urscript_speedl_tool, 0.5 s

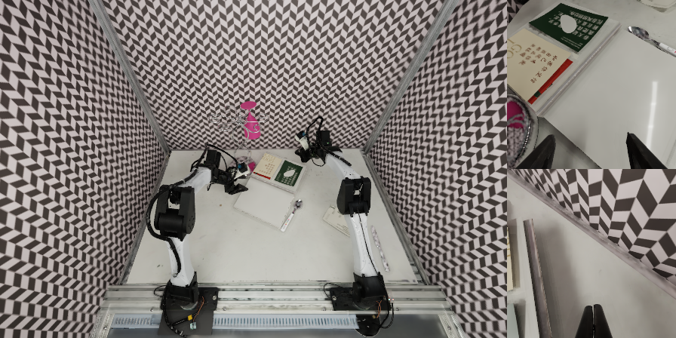R 222 811 765, -54 61 58, 74 1 68, 0. L -55 780 547, 78 60 18, 18 6 -98, 64. Camera 881, -1 78 63, 100 1 0

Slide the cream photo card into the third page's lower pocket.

speedl(in_tool([-0.003, 0.001, 0.001, 0.00, -0.01, 0.00]), a=5) # right
rq_move(255) # right
speedl(in_tool([0.000, 0.000, 0.000, 0.00, 0.00, 0.00]), a=5) # left
rq_move(76) # left
